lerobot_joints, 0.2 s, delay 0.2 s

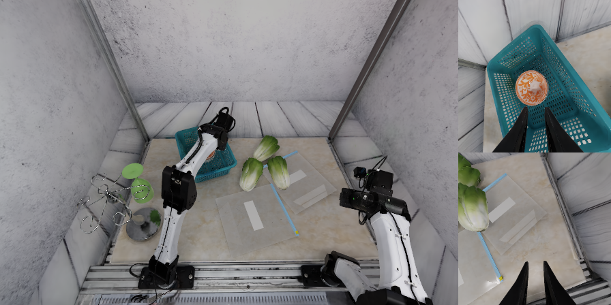R joints -21 53 52 -55 -4 -5, 231 -384 195, 55 -15 -82, -26 -97 0, 24. L joints -25 130 129 -57 -26 -2, 537 146 189, 61 22 -77, -12 -93 -36, 23. Camera -134 73 878, 66 -1 -75, -1 -100 0
{"right_j1.pos": -20.5, "right_j2.pos": 53.0, "right_j3.pos": 51.7, "right_j4.pos": -55.2, "right_j5.pos": -4.1, "right_j6.pos": -5.1, "right_grip.pos": 25, "left_j1.pos": -24.7, "left_j2.pos": 130.3, "left_j3.pos": 128.8, "left_j4.pos": -57.0, "left_j5.pos": -26.0, "left_j6.pos": -2.4, "left_grip.pos": 24}

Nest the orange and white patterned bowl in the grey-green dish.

{"right_j1.pos": -20.5, "right_j2.pos": 53.0, "right_j3.pos": 51.7, "right_j4.pos": -55.2, "right_j5.pos": -4.1, "right_j6.pos": -5.1, "right_grip.pos": 25, "left_j1.pos": -24.6, "left_j2.pos": 125.7, "left_j3.pos": 124.4, "left_j4.pos": -59.0, "left_j5.pos": -26.4, "left_j6.pos": -2.2, "left_grip.pos": 25}
